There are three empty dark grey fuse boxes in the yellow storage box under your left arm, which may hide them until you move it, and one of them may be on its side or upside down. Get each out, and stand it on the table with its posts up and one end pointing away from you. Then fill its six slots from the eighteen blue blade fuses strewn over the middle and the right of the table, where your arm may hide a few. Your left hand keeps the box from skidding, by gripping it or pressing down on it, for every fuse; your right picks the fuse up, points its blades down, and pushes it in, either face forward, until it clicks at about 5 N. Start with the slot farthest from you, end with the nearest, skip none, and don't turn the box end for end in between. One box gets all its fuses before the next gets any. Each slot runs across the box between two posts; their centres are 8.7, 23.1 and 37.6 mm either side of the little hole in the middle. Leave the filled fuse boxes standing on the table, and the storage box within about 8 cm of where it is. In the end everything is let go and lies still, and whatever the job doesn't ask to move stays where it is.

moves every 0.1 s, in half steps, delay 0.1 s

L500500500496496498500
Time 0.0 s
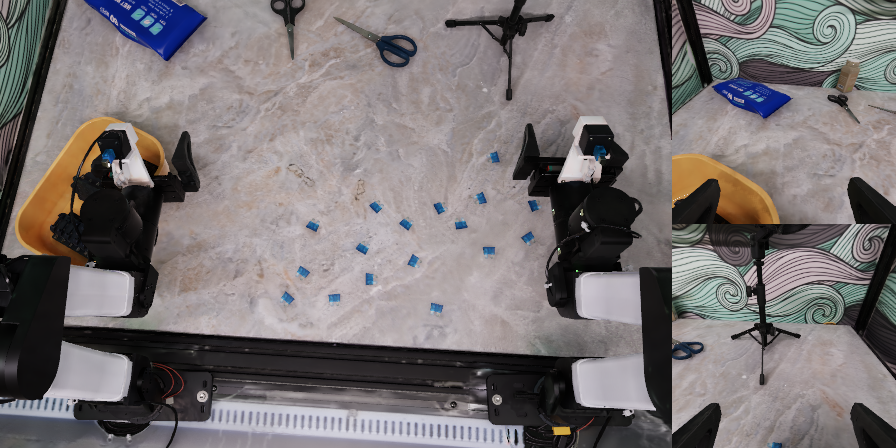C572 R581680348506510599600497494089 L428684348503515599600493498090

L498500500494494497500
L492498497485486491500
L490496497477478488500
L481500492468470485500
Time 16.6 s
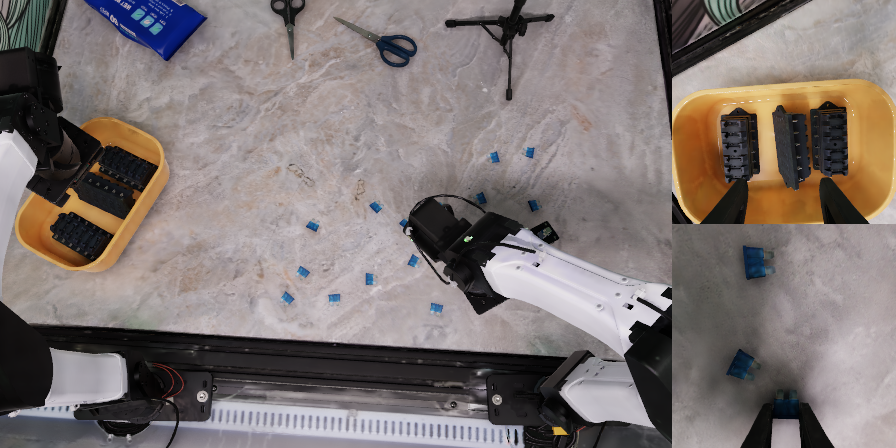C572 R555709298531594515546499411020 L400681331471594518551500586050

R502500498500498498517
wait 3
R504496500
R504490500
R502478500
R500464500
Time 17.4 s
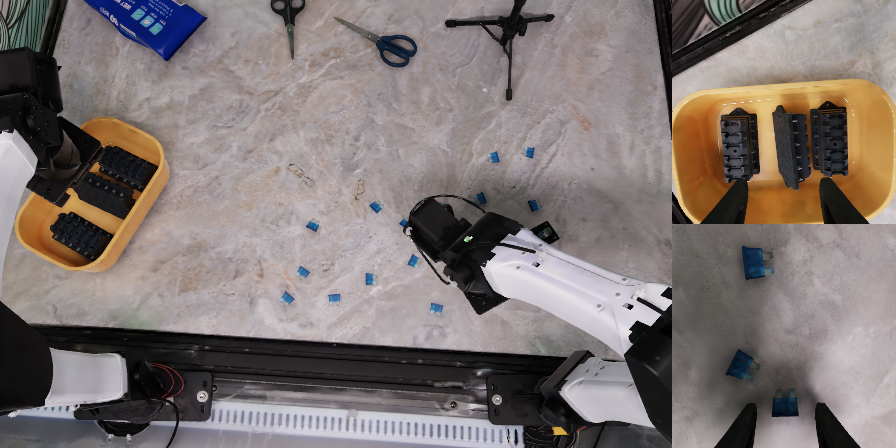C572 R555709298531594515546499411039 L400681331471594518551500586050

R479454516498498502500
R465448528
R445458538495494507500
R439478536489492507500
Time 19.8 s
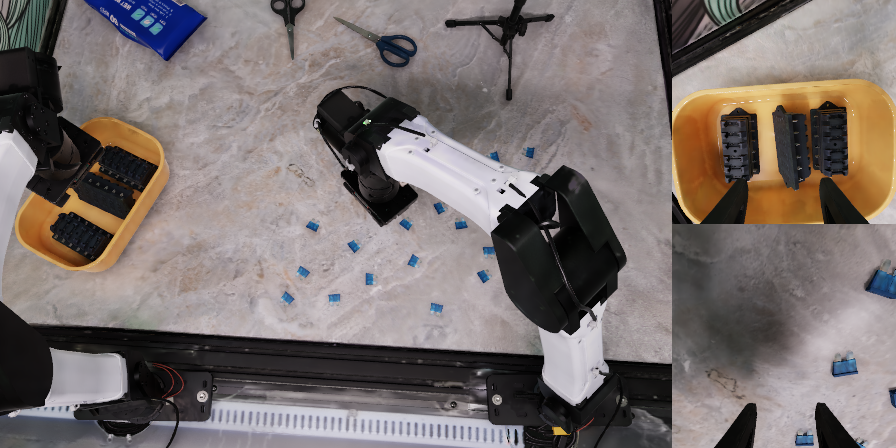C572 R514705326506600502563497423039 L400681331471594518551500586050

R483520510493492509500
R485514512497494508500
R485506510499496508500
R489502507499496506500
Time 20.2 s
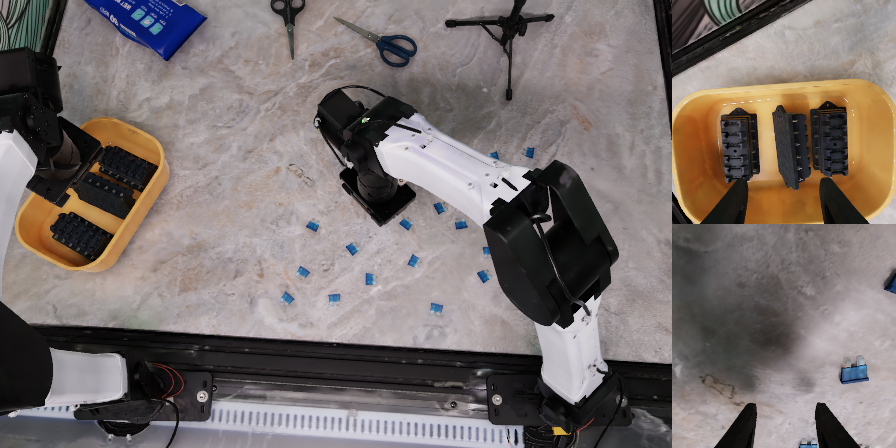C572 R514707326505600499565496424039 L400681331471594518551500586050

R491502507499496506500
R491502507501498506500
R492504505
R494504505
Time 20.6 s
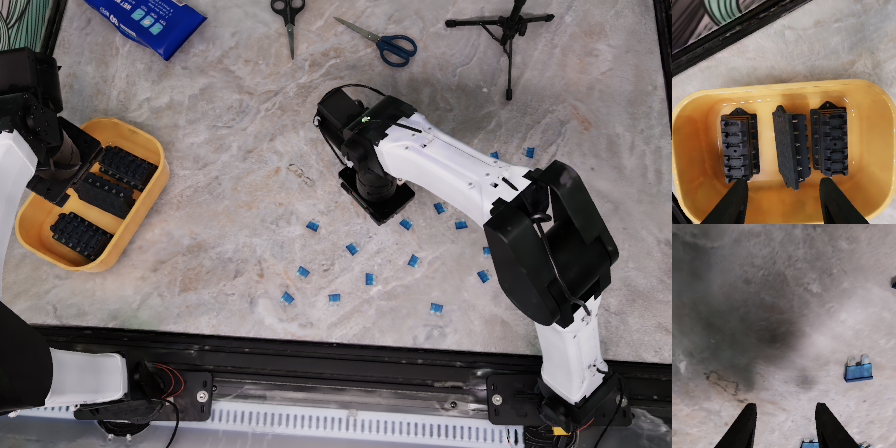C572 R513707327503600499565497424039 L400681331471594518551500586050

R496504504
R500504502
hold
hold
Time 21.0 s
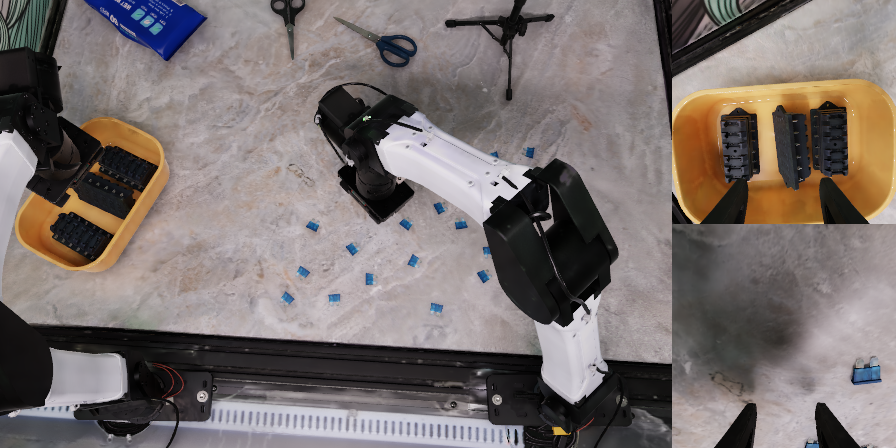C572 R512707327502600499566498425039 L400681331471594518551500586050

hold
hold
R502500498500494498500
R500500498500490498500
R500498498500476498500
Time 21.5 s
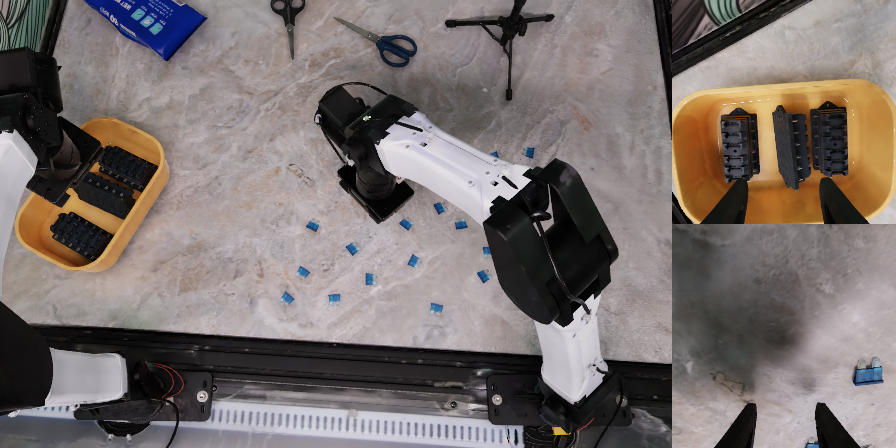C572 R512707327501600499566498425039 L400681331471594518551500586050

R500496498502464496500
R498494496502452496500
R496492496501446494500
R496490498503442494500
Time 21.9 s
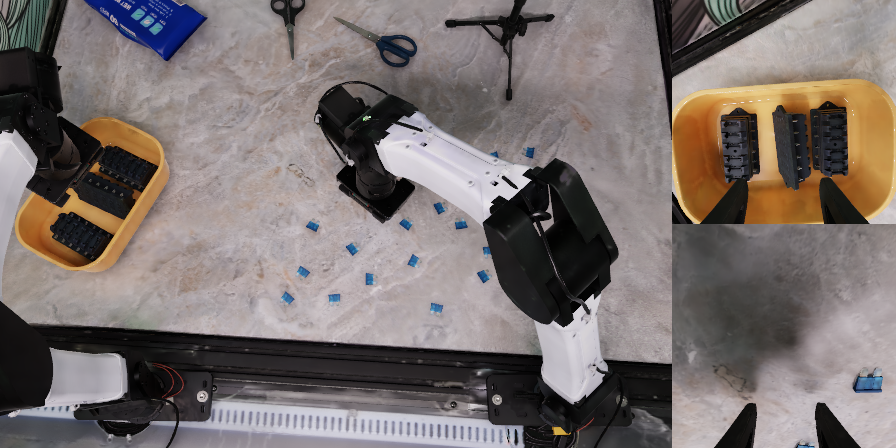C572 R512707327501600499577499437039 L400681331471594518551500586050

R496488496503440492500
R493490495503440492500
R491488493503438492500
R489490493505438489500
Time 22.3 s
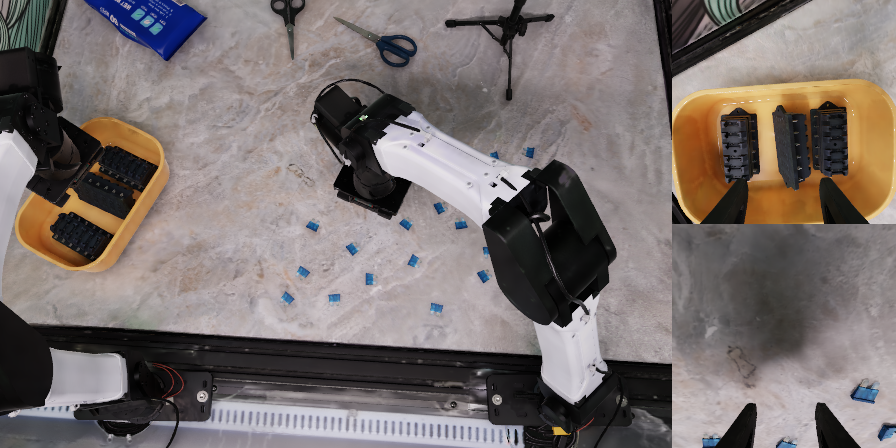C572 R512706327502600501591498460039 L400681331471594518551500586050

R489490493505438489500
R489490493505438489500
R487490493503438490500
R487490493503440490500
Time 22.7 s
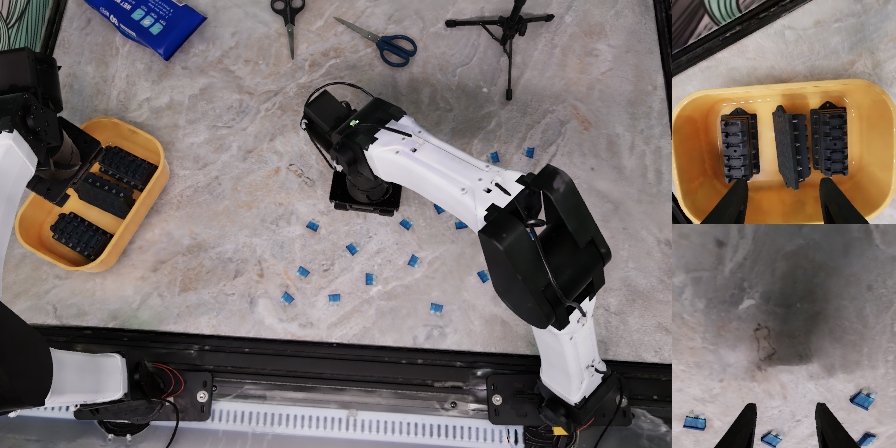C572 R510705327504600503599497488039 L400681331471594518551500586050

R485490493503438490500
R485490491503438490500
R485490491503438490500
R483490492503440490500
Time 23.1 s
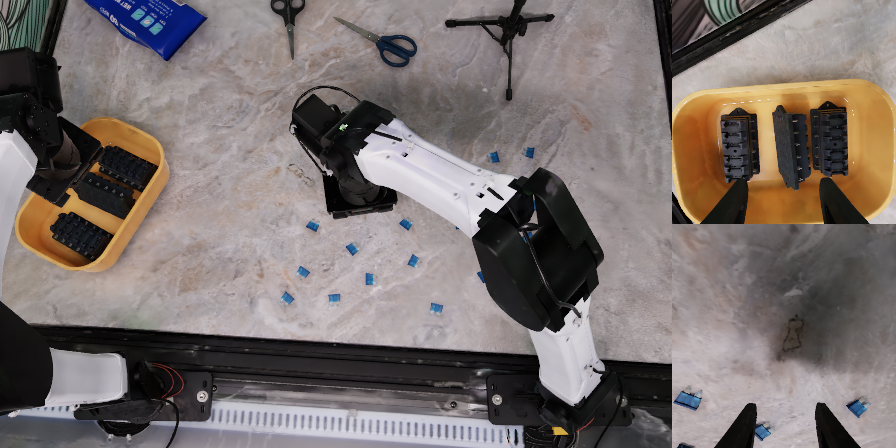C572 R507704326505600505598494516039 L400681331471594518551500586050

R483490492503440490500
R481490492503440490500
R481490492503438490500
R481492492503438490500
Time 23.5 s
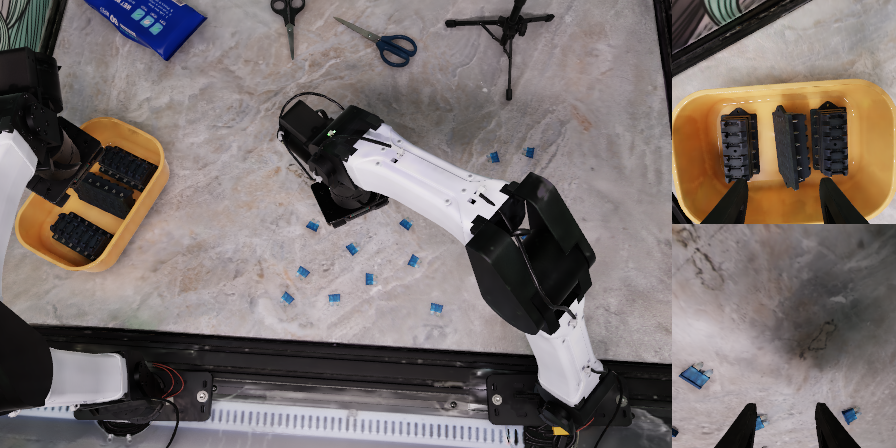C572 R505703325506600507590491543039 L400681331471594518551500586050

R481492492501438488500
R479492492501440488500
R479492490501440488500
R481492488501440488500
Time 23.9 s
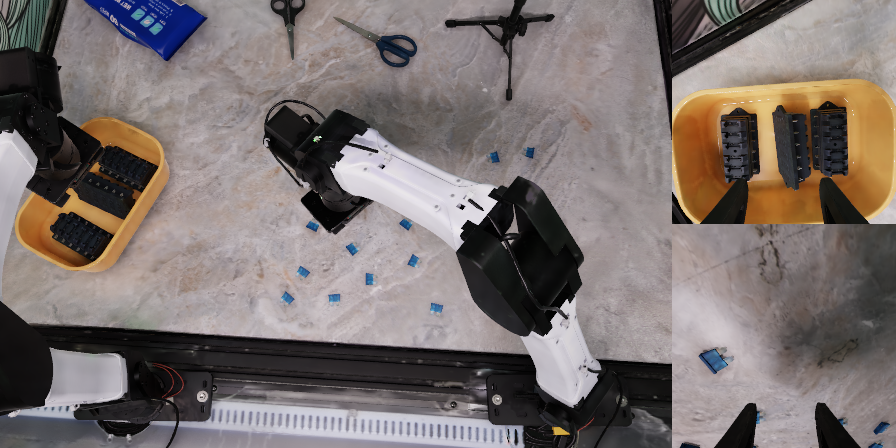C572 R501703324507599509573488567039 L400681331471594518551500586050

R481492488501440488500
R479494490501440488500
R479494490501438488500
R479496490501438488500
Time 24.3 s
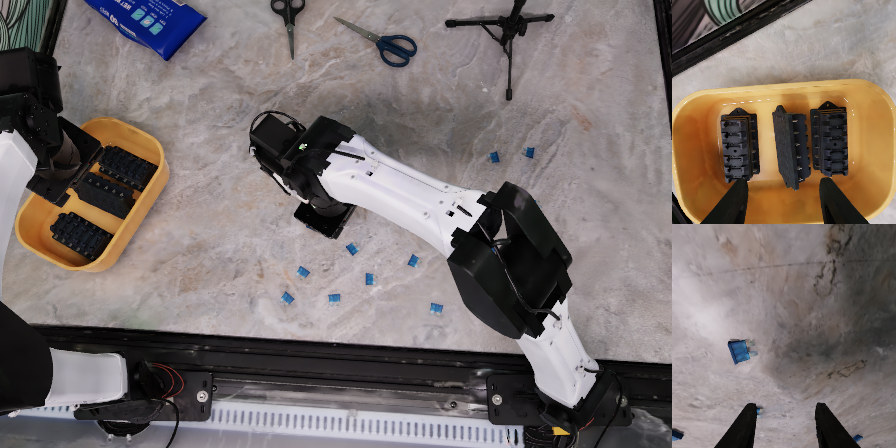C572 R498702323509599511551486585039 L400681331471594518551500586050

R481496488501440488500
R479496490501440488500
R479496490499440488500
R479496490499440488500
